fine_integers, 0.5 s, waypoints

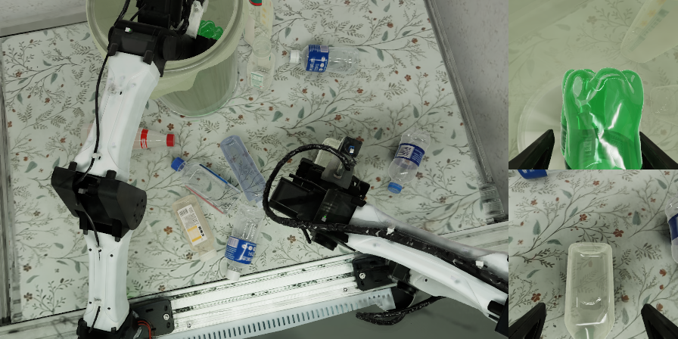R 230 -193 80, 52 -38 -76, -57 -82 2, 94. L 553 36 106, 39 -32 -86, -56 -83 5, 74. Camera 149 -9 771, 17 -3 -98, -20 -98 0
22979,-19298,8013,26330,-8062,9568,9357,55319,3560,10590,27375,-8131,7146,7400

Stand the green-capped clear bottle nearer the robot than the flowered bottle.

23227,-18964,3355,26307,-8242,9646,9400,56434,3088,19281,26211,-8820,10184,7464
